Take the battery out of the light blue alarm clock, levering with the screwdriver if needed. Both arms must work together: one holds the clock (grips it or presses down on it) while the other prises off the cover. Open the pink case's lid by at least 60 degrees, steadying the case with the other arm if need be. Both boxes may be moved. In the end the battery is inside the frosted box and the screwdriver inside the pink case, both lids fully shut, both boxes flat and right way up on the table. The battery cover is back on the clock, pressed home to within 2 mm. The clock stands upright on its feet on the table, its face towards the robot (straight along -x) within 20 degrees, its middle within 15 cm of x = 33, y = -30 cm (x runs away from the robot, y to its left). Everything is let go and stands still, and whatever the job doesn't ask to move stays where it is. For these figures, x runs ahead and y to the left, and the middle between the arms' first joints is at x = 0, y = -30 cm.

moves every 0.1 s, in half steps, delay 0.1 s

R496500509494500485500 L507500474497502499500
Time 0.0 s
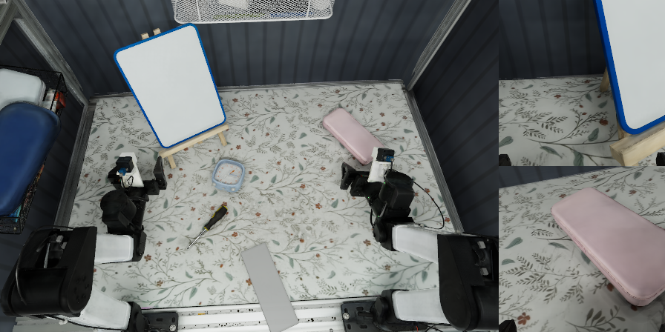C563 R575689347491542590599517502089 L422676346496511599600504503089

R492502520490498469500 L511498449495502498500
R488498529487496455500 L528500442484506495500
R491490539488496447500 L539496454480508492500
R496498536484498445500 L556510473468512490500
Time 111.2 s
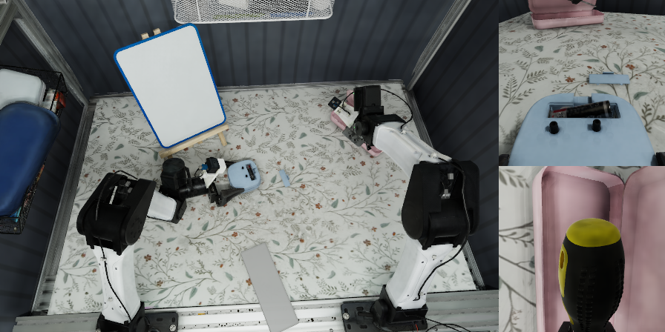C563 R582690382526578556562442553016 L487698342593519533533499406088

L502506490
L502506490
L502506490
R503502496 L502506490
L502506490
L502506490
L502506490
L502506490
L502506490
L502506490
L502506490
L502506490
L502506490
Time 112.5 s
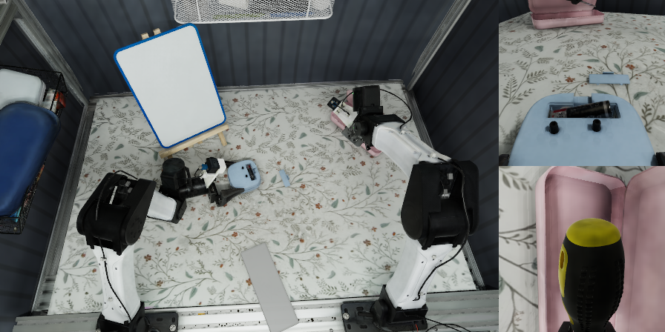C563 R582690381526579556562442553016 L487698342593519533533499406088

L502506490
L502506490
L502506490
R507512512494506497490 L502506490
R510526524486512494490 L502506490
R514536535480516492490 L502506490
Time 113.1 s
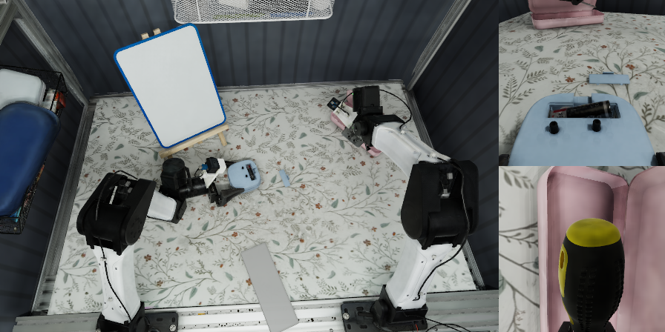C563 R582691383526579555562443554016 L487698342593519533533499406088

R517544532477520490490 L502506490
R515534510480516492490 L502506490
R514530501480516492490 L502506490
R513526500483514493490 L502506490
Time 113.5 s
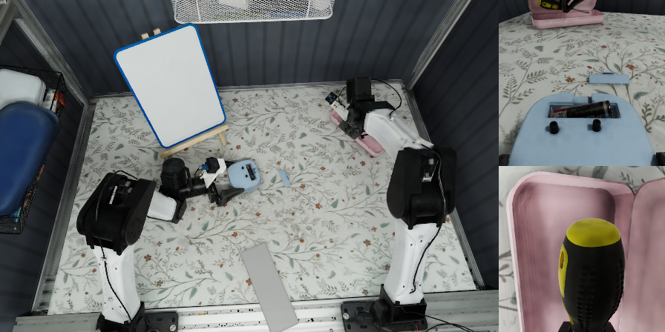C563 R584697388532583546564445554016 L487698342593519533533499406088

R510520506487512493490 L502506490
R510524502490508494490 L502506490
R512524496491506496490 L502506490
R512522501494504497490 L502506490
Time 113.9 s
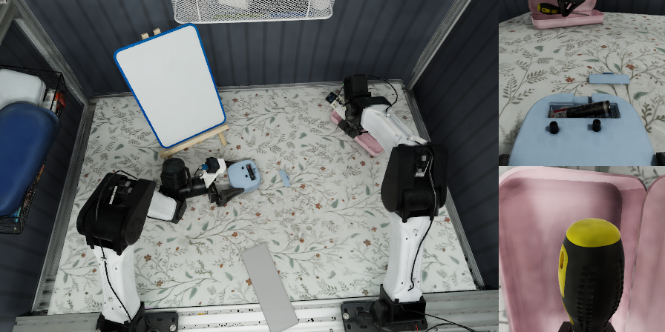C563 R585700390535584542565446554016 L487698342593519533533499406088

R511514503496504497490 L502506490
R513512507498504496490 L502506490
R512512510 L502506490
R513514511 L502506490
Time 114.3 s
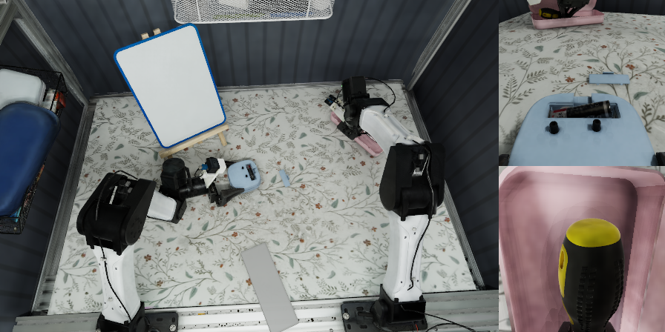C563 R585702390535585541565447555016 L487698342593519533533499406088

R513514511 L502506490
R512510510 L502506490
R511510508 L502506490
R510510506499502498514 L502506490
